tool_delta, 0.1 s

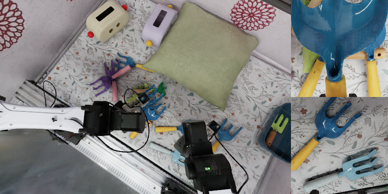R 158 599 -55, 12 99 12, 72 -1 -69, 41. L -58 636 62, 26 94 23, 62 2 -79, 22. Camera 756, 0 98 20, 100 0 0

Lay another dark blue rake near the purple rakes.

R500500500500500500501 L503499491499501499478
